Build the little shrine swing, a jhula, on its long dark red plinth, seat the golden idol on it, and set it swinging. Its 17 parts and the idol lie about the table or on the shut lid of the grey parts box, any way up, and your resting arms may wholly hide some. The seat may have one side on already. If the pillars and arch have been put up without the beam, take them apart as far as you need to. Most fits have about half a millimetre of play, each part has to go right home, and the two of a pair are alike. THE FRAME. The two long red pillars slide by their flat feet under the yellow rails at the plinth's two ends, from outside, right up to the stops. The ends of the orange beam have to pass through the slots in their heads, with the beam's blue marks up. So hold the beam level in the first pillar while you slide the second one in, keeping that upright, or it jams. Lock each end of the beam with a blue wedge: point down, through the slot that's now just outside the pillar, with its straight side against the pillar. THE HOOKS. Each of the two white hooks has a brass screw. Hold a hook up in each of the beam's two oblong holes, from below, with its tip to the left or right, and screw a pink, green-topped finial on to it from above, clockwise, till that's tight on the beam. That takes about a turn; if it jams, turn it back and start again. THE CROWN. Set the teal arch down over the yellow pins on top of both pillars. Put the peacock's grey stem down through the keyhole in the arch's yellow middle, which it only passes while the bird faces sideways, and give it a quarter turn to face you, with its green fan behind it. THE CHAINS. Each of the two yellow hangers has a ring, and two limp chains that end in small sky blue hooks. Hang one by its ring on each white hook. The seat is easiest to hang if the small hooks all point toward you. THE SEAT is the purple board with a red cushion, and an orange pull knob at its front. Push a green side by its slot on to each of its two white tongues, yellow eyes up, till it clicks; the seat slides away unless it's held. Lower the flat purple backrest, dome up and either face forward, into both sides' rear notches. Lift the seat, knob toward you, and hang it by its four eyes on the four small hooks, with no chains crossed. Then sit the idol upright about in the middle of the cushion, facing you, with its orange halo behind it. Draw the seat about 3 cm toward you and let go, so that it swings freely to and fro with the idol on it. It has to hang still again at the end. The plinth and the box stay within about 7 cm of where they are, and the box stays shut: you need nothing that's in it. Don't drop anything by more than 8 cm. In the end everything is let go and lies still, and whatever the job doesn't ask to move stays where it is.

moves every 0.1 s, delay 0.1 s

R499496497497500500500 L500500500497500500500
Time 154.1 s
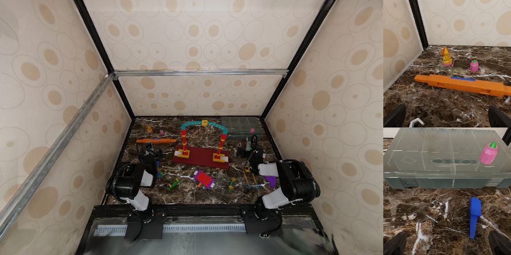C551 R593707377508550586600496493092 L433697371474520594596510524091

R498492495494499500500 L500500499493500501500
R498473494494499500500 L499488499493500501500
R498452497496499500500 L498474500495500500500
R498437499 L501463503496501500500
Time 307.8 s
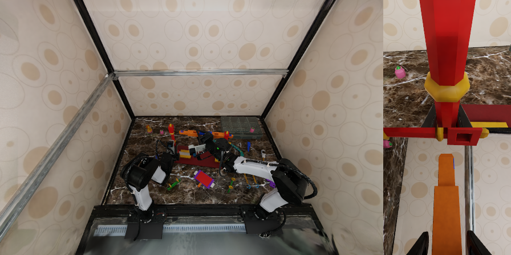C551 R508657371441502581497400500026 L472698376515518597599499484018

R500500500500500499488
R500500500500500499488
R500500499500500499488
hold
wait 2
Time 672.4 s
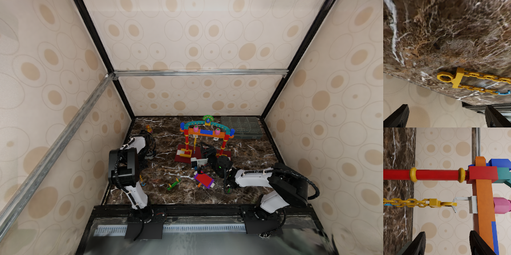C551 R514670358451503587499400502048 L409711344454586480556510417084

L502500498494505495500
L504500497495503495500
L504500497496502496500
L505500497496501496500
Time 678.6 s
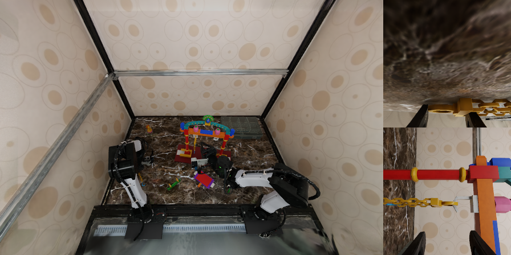C551 R515671357450505587502400507048 L405722340459587472553497415040

R525510472472503524500 L516451494503500498490
R529508471469504530500 L522441489506501498490
R530509474467505533500 L527438486507502498490
R523502485465505535500 L535446486510506497490
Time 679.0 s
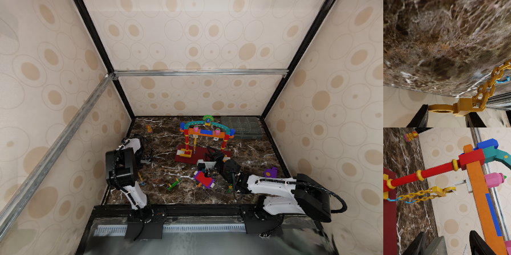C551 R523668347448510585531410530048 L408707337458588476551501414040

R517493495464504537500 L540455488512509497490
R515491501463505537500 L549463500519513497490
R515487503463507538500 L554469508524516496490
R517489499463507538500 L557471509527518493490
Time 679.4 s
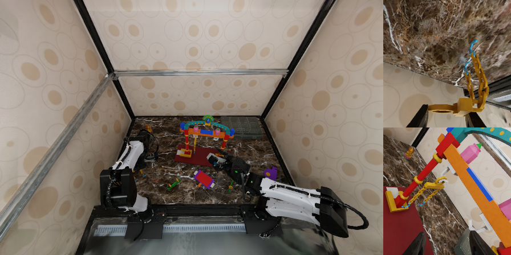C551 R531663346448518584567447552048 L424691336457590502534518408040

R519491496462508538500 L557469507528518491490
R522493493462509537500 L556470511530519491490
R523492491462510537500 L556471516532520492490
R524493488463510537500 L559477523533522492490
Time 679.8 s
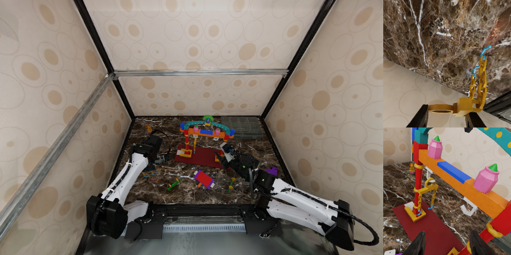C551 R539658344449524582584495554048 L442683336468588536511541410040

R525494486463511537500 L562479529534523493490
R525498483464512535500 L566478528535522490490
R525500482465512534500 L569475525535522487490
R520497487474510527500 L572469517535521482490
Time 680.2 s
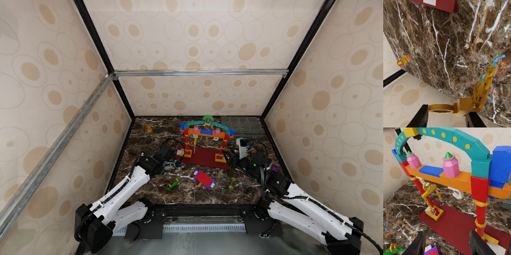C551 R548655339449530581583541537048 L461682339487577563489562422040

R515493493483509521500 L575463510534522479490
R506493497491505513500 L576461508532522476490
R501494500495502507500 L576461508529521474490
R500496501497501503500 L572465515525520474490
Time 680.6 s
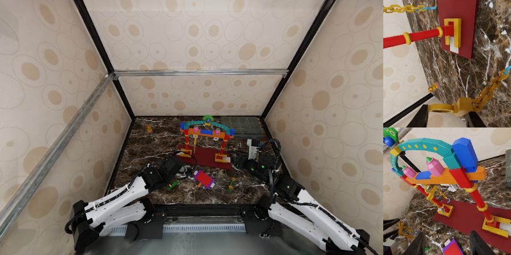C551 R551654337449531581578555528048 L478679337512563576481577439040

R500495501 L571467521522520475490
R500494502 L568465523522520476490
R499493502 L566462522523520476490
R499494502 L560455519525520476490
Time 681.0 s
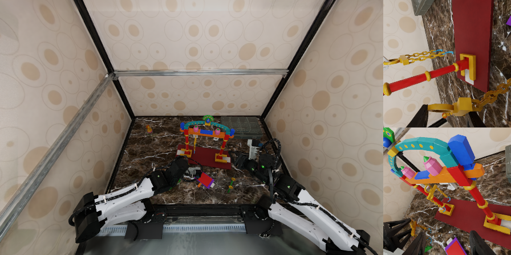C551 R551653337450531581578557527048 L495681342532552579480586452040

R499497501 L555449516527520476490
L549446511529519476490
L544444507530519477490
L540445508528518478490
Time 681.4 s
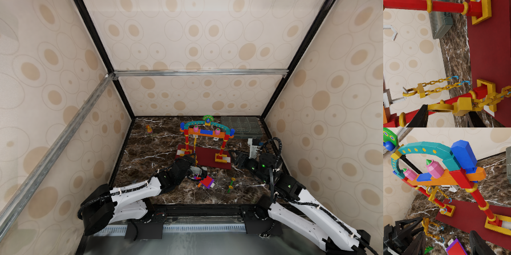C551 R551652337449531580578557527048 L507680345550536579481593469040

L537444509527517479490
L538437517525515478490
L540431522523514477490
L540433527522513478490
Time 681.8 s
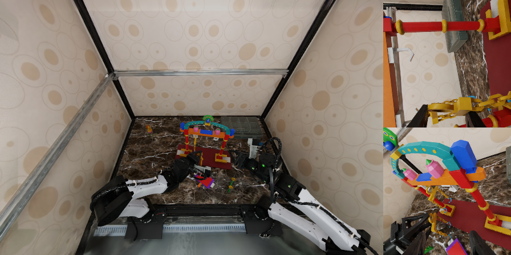C551 R551652337449531580578557527048 L516679352561524576483597483040

L540430529522512477490
L534439527521511479490
L529448525519510482490
L522453521517507484490
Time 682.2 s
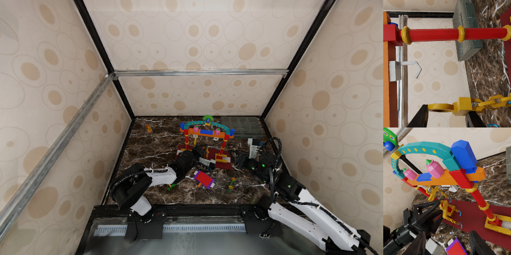C551 R551652337449531580578557527048 L524677361566516574488599489040

L518453517515505486490
L516451512514504486490
L515450510513503486490
L513456507512503487490
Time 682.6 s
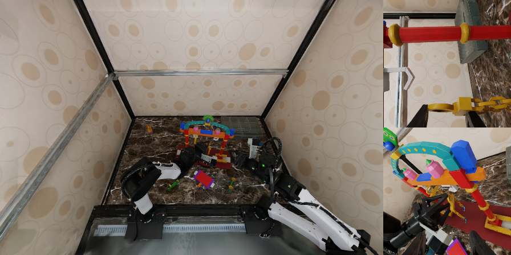C551 R551652337449531580578557527048 L527677366567514573489599491040

L510462505511503489490
L508462503511503489490
L508459502511503488490
L508456502511503488490
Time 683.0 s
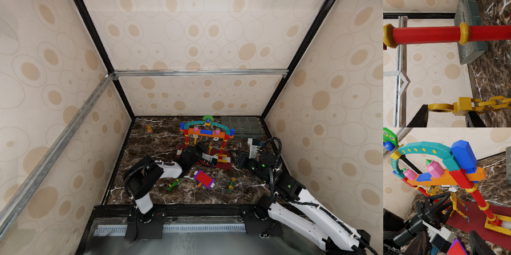C551 R551652337449531580578557527048 L527679367566515573488599491040

L508456502511503488490
L508456502511503488490
L508456501511503488490
L506459501511503488490
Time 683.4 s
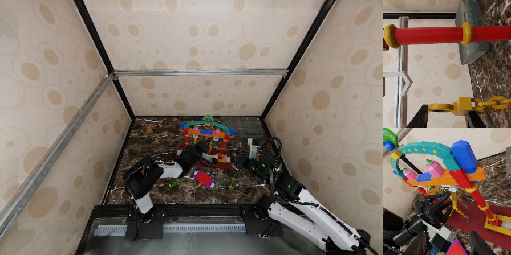C551 R551652337449531580578557527048 L529675367568511573491599493040

L504466500509503490490
L502474499507502492490
L501481499505501494490
L500486499504500496490
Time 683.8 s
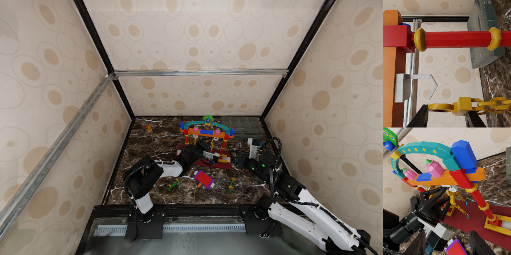C551 R551652337449531580578557527048 L530670367569503572497600499040

L499491499502500497490
L499495500
L499498500
hold
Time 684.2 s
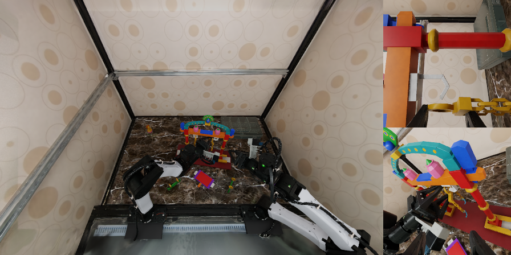C551 R551652337449531580578557527048 L530668367570500572499600501040

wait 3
L501500499
L503500498
L505501497500501500490
L508501497
L509501496500502500490
L511502496
L512505495
L513508495499502501490
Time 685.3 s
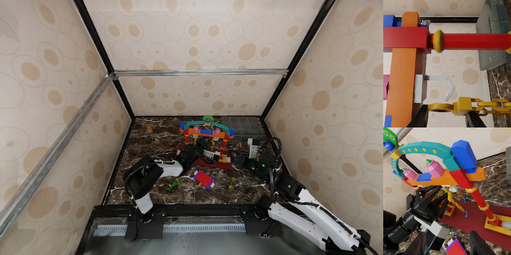C551 R551652337449531580578557527048 L531666367570498571500600502040

L513511497498502502490
L514513498498502502490
L514514497498502503490
L514516496497503503490
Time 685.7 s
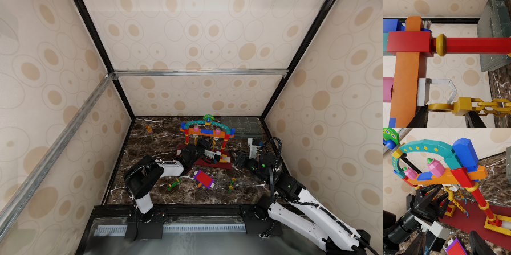C551 R551652337449531580578557527048 L531666367570498572501600502040

L514516495497503503490
L514516495497503503490
L514516495497503503490
L514516495497503503490
